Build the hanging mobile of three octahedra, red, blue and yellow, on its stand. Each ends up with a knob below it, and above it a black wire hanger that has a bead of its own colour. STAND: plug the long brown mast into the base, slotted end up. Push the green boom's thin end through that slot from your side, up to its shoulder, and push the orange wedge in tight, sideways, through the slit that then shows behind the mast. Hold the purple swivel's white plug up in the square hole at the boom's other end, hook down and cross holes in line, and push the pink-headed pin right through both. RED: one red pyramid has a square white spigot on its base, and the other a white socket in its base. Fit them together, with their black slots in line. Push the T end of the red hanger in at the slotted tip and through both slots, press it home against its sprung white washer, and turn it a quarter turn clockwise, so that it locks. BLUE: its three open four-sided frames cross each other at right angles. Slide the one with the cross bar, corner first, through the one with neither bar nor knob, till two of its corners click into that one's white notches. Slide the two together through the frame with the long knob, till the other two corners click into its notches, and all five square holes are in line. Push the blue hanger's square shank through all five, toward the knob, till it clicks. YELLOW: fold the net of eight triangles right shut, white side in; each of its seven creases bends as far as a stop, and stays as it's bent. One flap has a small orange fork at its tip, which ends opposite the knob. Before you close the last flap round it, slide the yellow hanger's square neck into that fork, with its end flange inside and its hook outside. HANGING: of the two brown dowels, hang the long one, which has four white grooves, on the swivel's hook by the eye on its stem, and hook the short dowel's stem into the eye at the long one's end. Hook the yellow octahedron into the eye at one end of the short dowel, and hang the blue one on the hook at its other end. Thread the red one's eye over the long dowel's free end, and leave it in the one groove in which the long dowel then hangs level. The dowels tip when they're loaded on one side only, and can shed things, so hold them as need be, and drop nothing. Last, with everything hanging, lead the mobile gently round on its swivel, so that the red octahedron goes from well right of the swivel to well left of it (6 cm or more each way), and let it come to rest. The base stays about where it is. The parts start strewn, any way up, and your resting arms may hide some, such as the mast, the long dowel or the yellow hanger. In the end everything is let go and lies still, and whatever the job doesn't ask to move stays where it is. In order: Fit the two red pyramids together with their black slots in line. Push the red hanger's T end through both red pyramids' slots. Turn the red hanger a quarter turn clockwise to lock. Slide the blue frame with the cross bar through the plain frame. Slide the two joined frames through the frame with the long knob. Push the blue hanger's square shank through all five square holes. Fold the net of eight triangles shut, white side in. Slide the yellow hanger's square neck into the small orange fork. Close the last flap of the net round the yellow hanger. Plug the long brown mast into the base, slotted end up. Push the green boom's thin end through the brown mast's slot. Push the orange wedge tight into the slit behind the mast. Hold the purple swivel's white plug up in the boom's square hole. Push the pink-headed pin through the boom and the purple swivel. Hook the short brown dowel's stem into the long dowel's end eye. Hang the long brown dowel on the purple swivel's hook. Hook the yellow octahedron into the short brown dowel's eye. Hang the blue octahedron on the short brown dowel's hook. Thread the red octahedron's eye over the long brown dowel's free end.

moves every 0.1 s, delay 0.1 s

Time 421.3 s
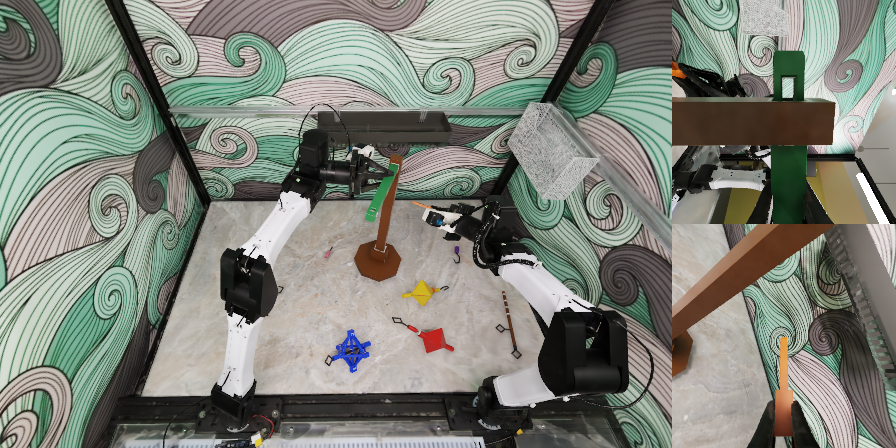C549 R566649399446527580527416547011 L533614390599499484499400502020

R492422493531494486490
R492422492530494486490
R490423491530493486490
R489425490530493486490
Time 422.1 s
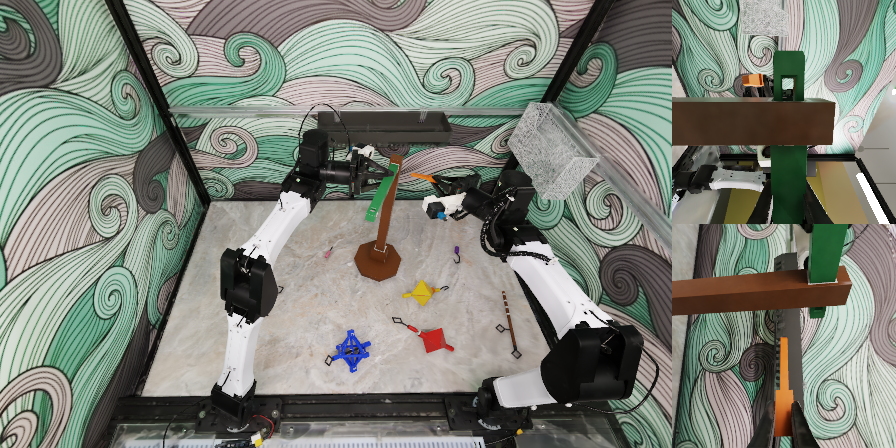C549 R559622398439509578500401512011 L533614390599499484499400502020

R493474503509502500490
R496478504508503500490
R498477503508503501490
R500475502508503501490
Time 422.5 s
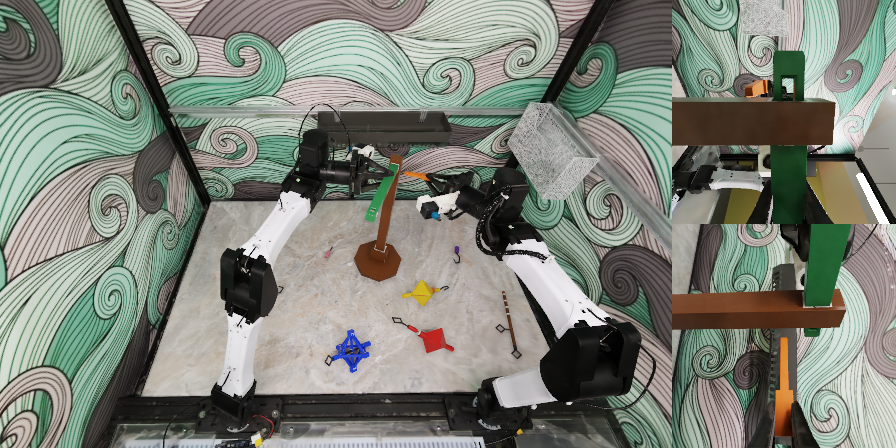C549 R556621399437509578498400510011 L533614390599499484499400502020

R501474501508503501490
R501473501508503501490
R501474500508503502490
R500475500508502502490
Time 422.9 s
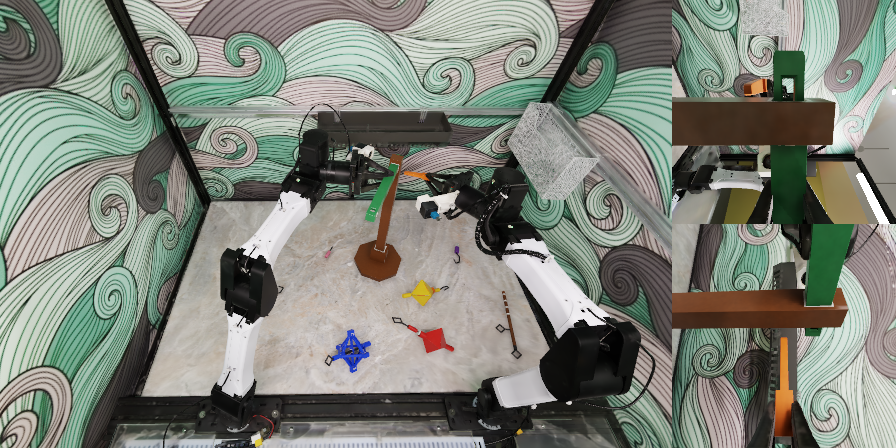C549 R556620399438509578498400510011 L533614390599499484499400502020

R500477500508502502490
R501480500507501502490
R501486499505501501490
R501491499503500501490
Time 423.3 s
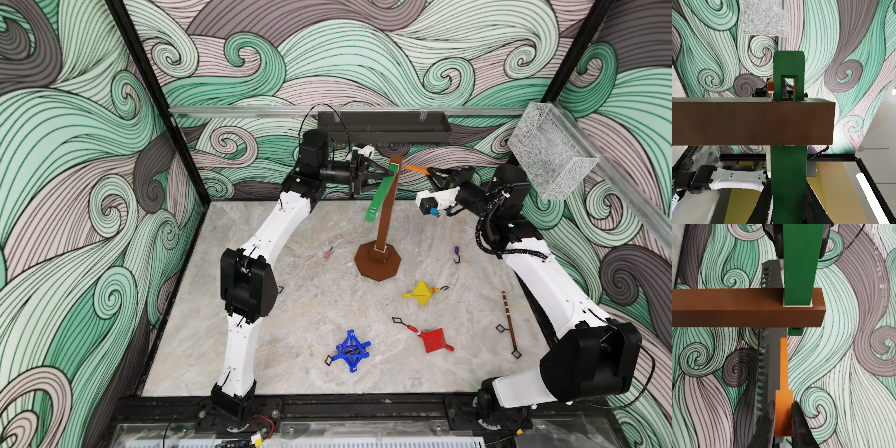C549 R556616399439504579498400504011 L533614390599499484499400502020

R501496499
R500498499
hold
hold
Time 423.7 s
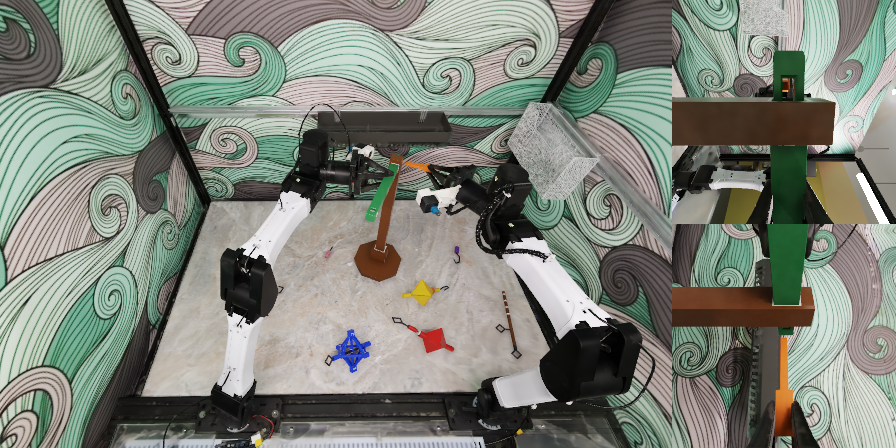C549 R556615399440502580499400502011 L533614390599499484499400502020

hold
R498500501
R496499503499500501490
R495499504
R493501505
R492506507
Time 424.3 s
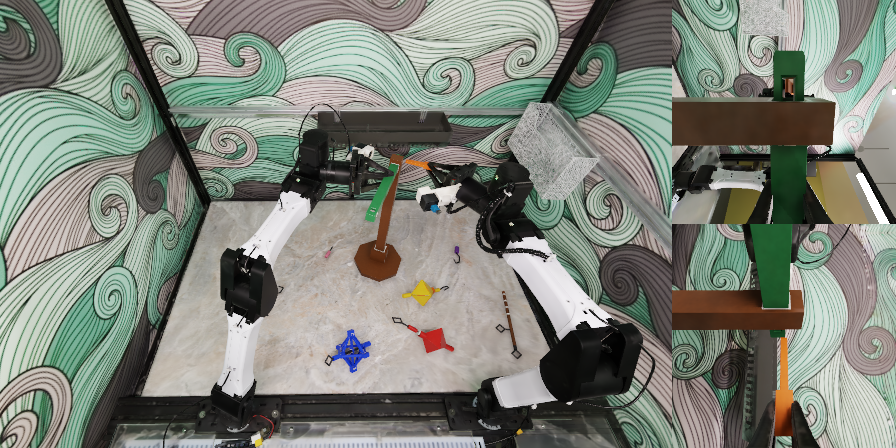C549 R555612399439501579500400501011 L533614390599499484499400502020

R494509508
R496509507
R499508506
R499506505
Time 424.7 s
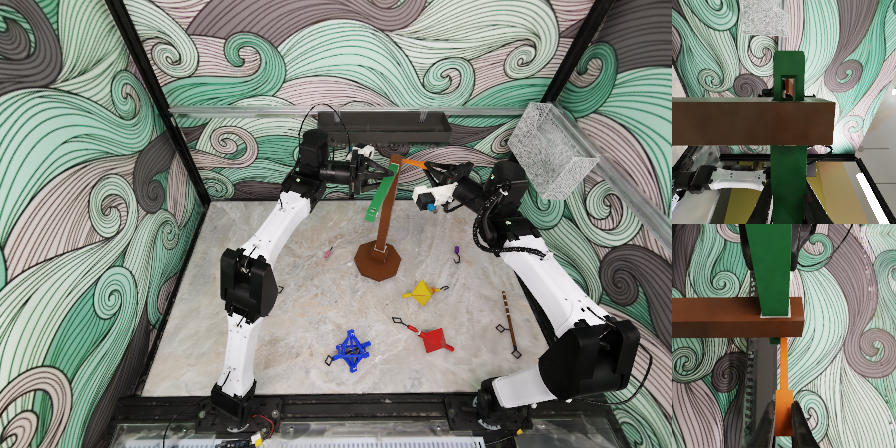C549 R554613400439501579500400501011 L533614390599499484499400502020

R499506504
R499506504
R499506504
R499505503
R500503501
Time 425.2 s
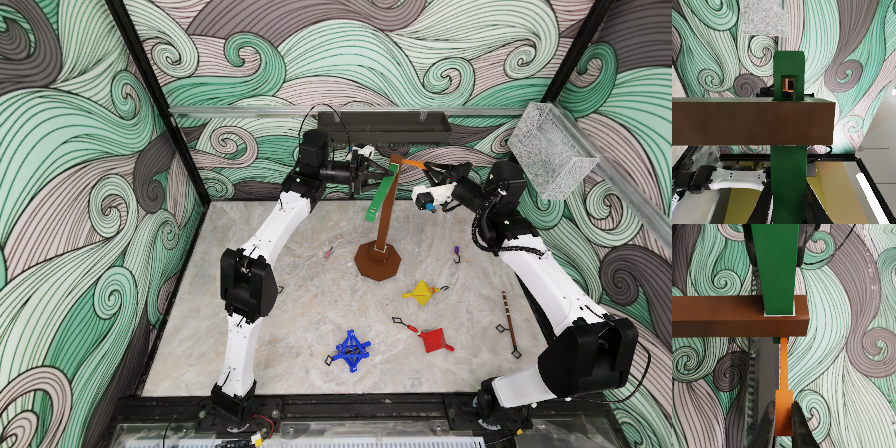C549 R553614401440502580500400502011 L533614390599499484499400502020

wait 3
R501500498501499500490
R501500498
R501500497
R501500498
R501500498
R501500498
R501500498
R500500498
R500501498
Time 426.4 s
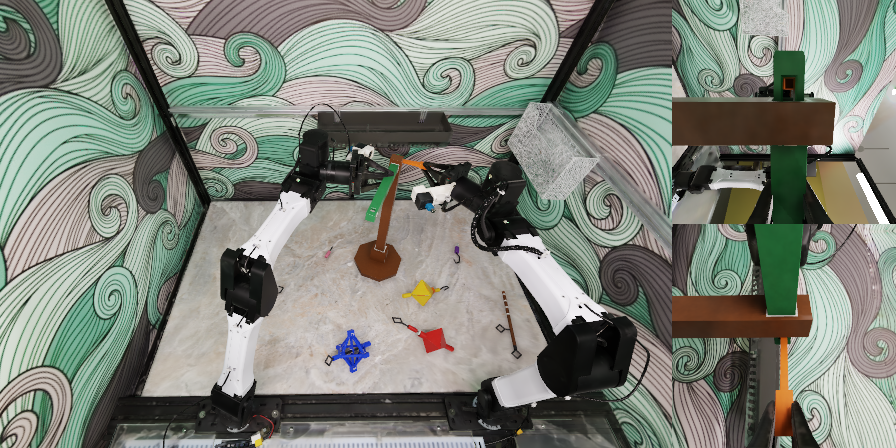C549 R553614401439502579500400502011 L533614390599499484499400502020

R500502498
R501501498
R501499498
R501497498
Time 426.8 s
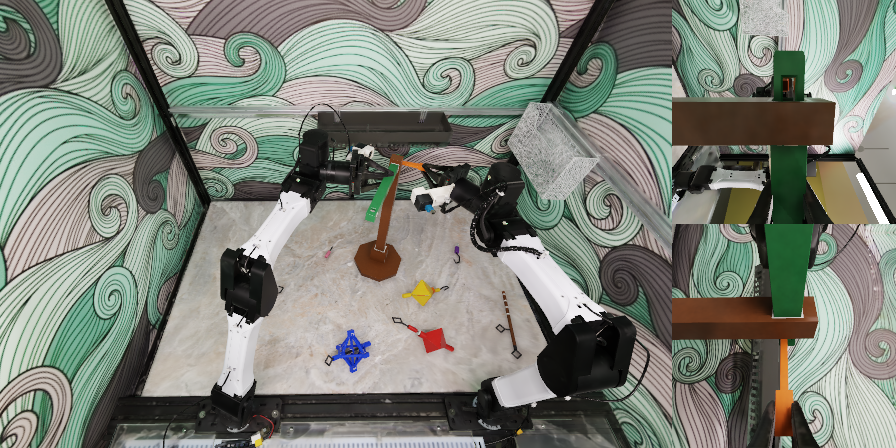C549 R553615401439502579500400503011 L533614390599499484499400502020

R501497499
hold
hold
hold
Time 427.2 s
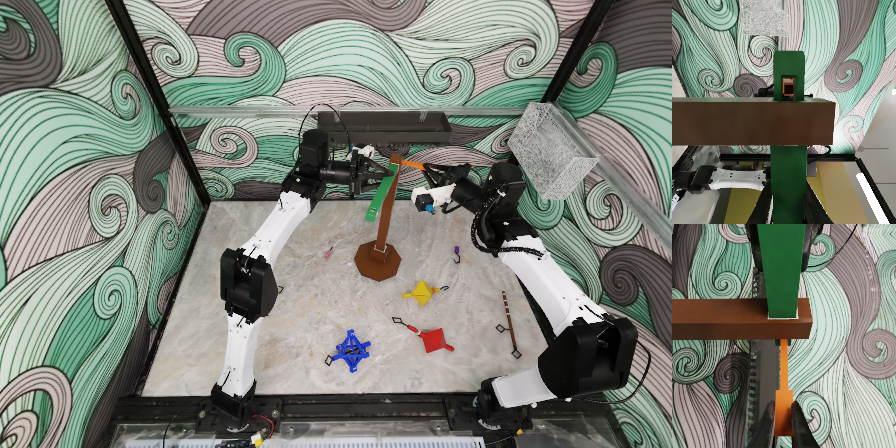C549 R553614400439502579500400502011 L533614390599499484499400502020

R498500501
R496500501
R494500502501500499490
R493500503
R493501504
R492501505
R494501505
R494501505
R495501505
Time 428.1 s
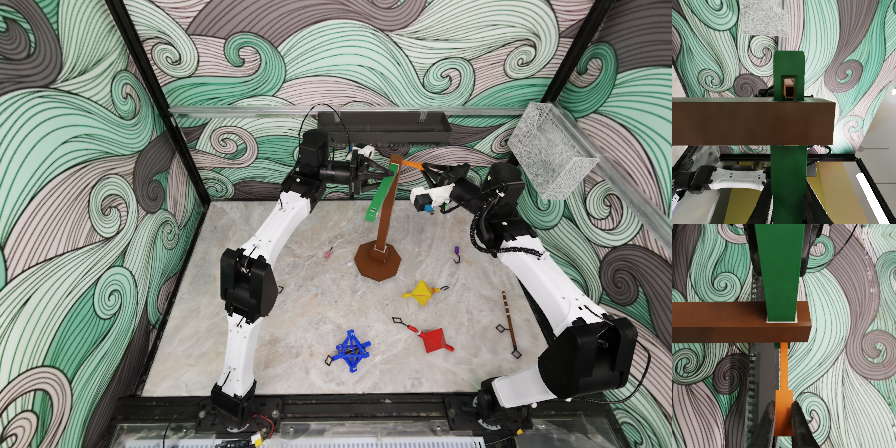C549 R552614400439501579500400502011 L533614390599499484499400502020

R495501505
R495501505
R495501505
R495501505
R497500504
R499500502
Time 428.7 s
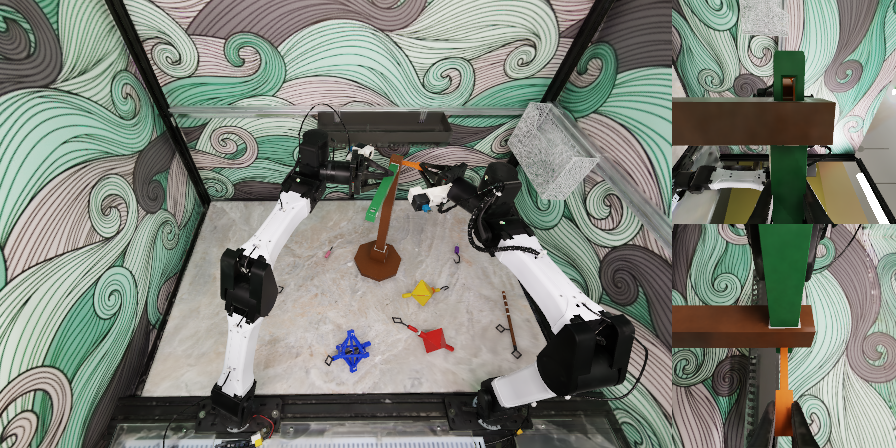C549 R551614401438501579499400501011 L533614390599499484499400502020

hold
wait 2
R498500501
R495499501
R492500502
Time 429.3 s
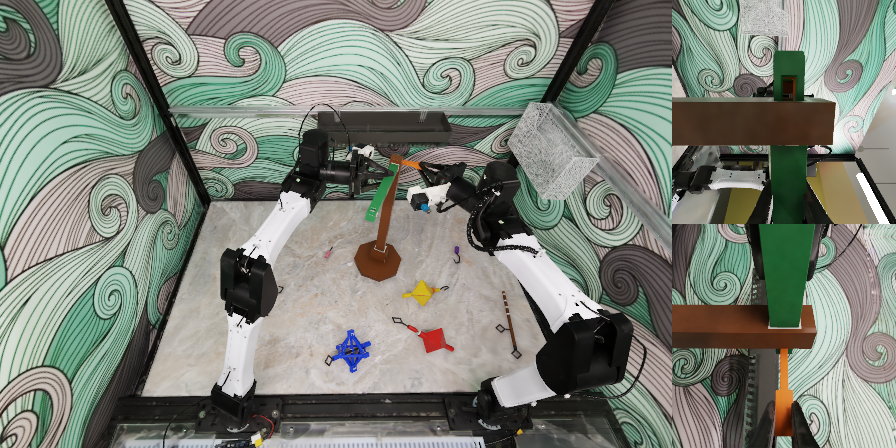C549 R551614402439501579499400501011 L533614390599499484499400502020

R491500502
R495500502
R495499502500501501490
R495499503
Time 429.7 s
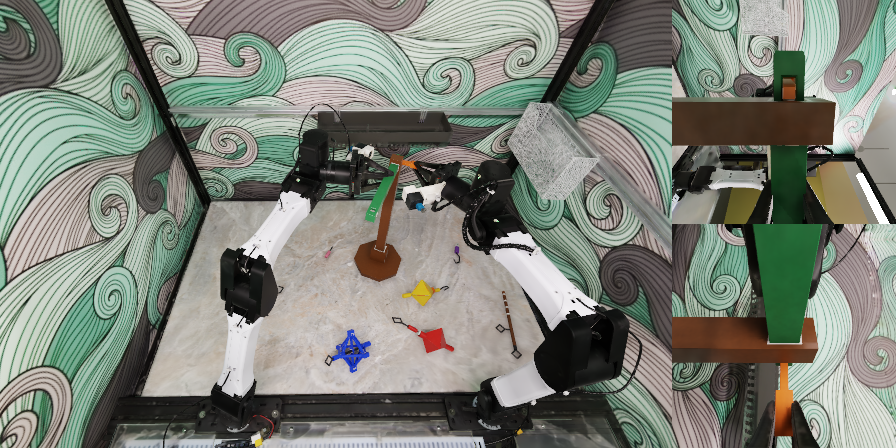C549 R548614402439501579499400501011 L533614390599499484499400502020

R495499502
R496500502
R497499502
R497499501
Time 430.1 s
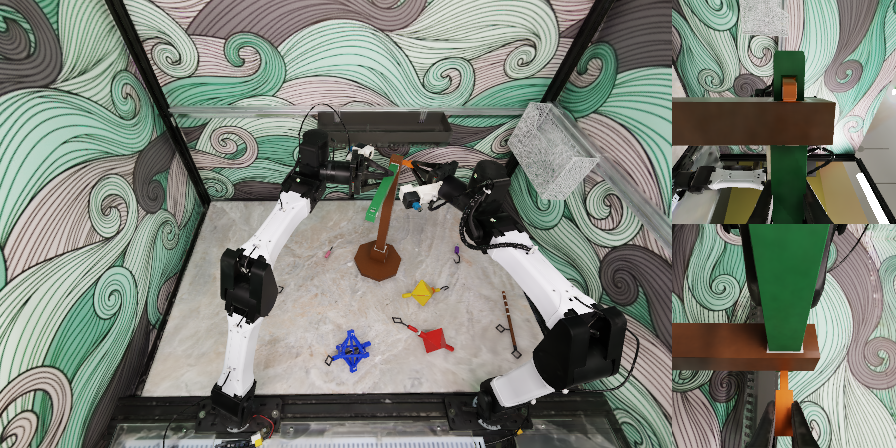C549 R546614403439501579499400501011 L533614390599499484499400502020

R498499501
hold
hold
hold
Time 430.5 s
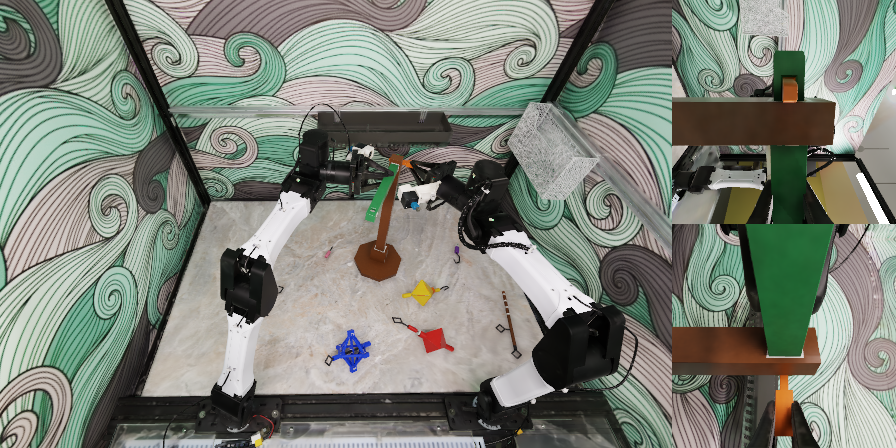C549 R546614403439501579499400501011 L533614390599499484499400502020

R499500499 L501500498
R497500499500499500490 L502500497500502500490
R495501498500498500490 L503501495
R494501497500497500490 L504500493500503500490
R493502496499496500490 L505501491500504500490
R491502495499496500490 L506501489500505500490
R490503495499495500490 L508501487500506500490
R489503495499494500490 L509501485500507500490
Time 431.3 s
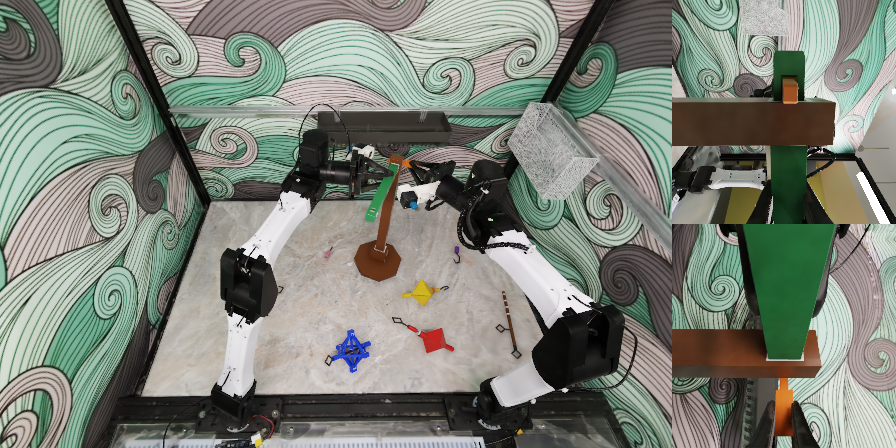C549 R545614403439501579499400500011 L533614390599499484499400502020

R490503495499494500490 L508500486500506500490
R490503495499495500490 L507500487500506500490
R490503495499495500490 L507501487500506500490
R490503495499495500490 L507500487500506500490
R490503495499495500490 L507500487500506500490
R490503495499495500490 L507500487500506500490
R493502496499496500490 L505500490500505500490
R496502497499497500490 L503500493500503500490
R497501498499498500490 L502500496
R499501498500499500490 L501500499500501500490
R501500499500500500490 L499500501500500500490
R503500500 L498500502500499500490
R503500500 L498500502
R503500500 L499500502
R503500500 L499500502
R503500500 L499500502
R503500500 L499500502
R502500500 L498500502
R502500500 L499500502
R502500500 L499500502
R502500500 L499500502
L499500502
